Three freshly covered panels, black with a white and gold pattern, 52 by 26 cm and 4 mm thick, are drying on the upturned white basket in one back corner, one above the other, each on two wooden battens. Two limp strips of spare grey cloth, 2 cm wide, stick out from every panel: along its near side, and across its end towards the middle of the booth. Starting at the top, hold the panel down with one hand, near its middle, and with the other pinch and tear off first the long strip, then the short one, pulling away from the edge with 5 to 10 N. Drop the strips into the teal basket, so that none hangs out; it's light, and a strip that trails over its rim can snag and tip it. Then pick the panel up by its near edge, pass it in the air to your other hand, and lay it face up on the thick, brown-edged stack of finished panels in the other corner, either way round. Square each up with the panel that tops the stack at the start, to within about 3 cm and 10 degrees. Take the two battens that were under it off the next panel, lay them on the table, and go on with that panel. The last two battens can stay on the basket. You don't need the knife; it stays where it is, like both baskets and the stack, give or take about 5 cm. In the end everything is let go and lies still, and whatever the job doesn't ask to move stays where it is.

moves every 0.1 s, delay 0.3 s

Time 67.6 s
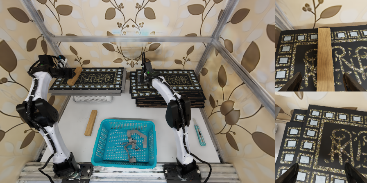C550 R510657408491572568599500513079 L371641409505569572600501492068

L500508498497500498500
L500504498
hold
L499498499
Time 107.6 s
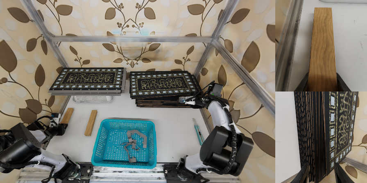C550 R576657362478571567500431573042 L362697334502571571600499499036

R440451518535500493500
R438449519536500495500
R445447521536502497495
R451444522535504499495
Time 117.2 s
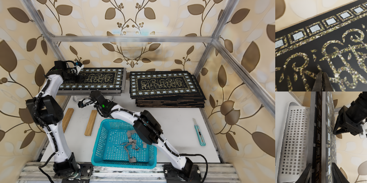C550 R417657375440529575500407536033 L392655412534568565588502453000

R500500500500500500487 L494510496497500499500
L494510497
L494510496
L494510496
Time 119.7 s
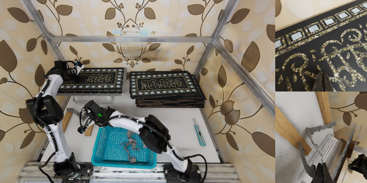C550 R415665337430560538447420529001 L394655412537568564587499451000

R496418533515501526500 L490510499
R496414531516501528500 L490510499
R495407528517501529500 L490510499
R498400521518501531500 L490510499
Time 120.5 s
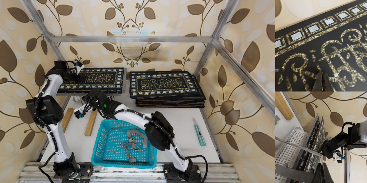C550 R413636352416523549480403512001 L394655412537568564587499451000

R528394494521502533500 L490510499
R531394492521503533500 L490511499
R534397492521503533500 L490510499
R534404492520504530500 L490510499
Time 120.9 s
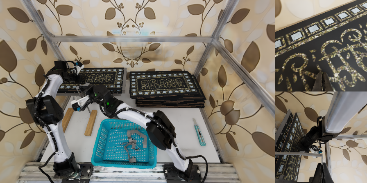C550 R415616355415494552505400496001 L394655412537568564587499451000

R534408493518504529500 L489510499
R531419493516504525500 L490510499
R525437494512503520500 L490510499
R517464497507503512500 L490510499
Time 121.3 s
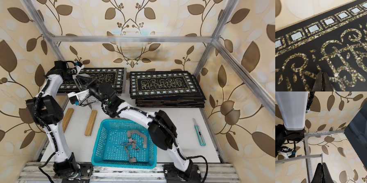C550 R420595355421464550530407480001 L394655412537568564587499451000

R510481500504502506500 L490510499
R506490502502502503500 L490510499
R504492503501502502500 L490510499
R504493502501502502500 L490511499
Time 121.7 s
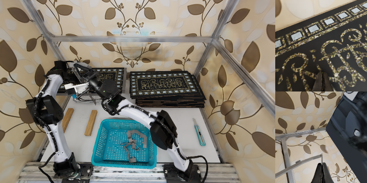C550 R426578352430445546545416469001 L394655412537568564587499451000

R504493502501502502500 L490510499
R504494502 L490510499
R502496502 L490510499
R501498502 L490510499
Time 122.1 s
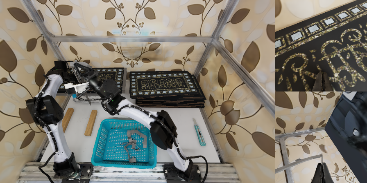C550 R427578352431444546546417469001 L394655412537568564587499451000

L490510499
R499502500 L490511499
R499502500 L490511499
L490510499
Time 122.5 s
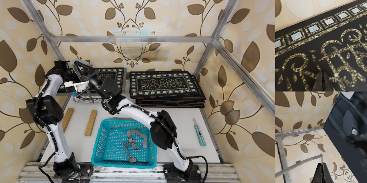C550 R427576353433443547547418467001 L394655412537568564587499451000

L490510499
L490510499
L490510499
L490510499
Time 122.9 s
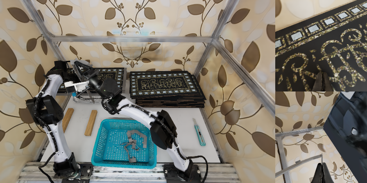C550 R427576353433443547547418467001 L394655412537568564587499451000

L490510499
L490510499
L490510499
L490510499
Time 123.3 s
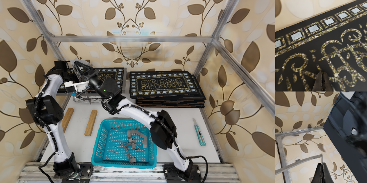C550 R427576353433443547547418467001 L394655412537568564587499451000

L490510499
L490510499
L490511499
L490510499
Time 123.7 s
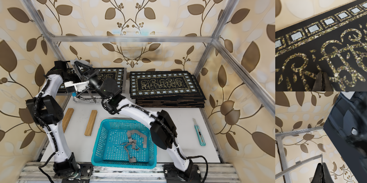C550 R427576353433443547547418467001 L394655412537568564587499451000

L490510499
L490510499
L490510499
L489510499
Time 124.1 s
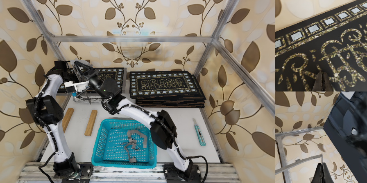C550 R427576353433443547547418467001 L394655412537568564587499451000

L490511499
L490510499
L490510499
L490510499
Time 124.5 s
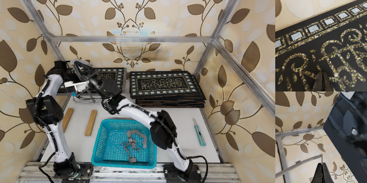C550 R427576353433443547547418467001 L394655412537568564587499451000

L490510499
L490510499
L490510499
L490510499
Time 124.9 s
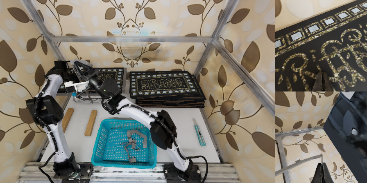C550 R427576353433443547547418467001 L394655412537568564587499451000

L490510499
L490510499
L489510499
L490510499
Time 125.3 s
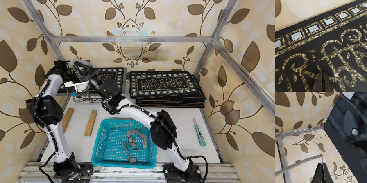C550 R427576353433443547547418467001 L394655412537568564587499451000

L490510499
L490510499
L490510499
L490510499
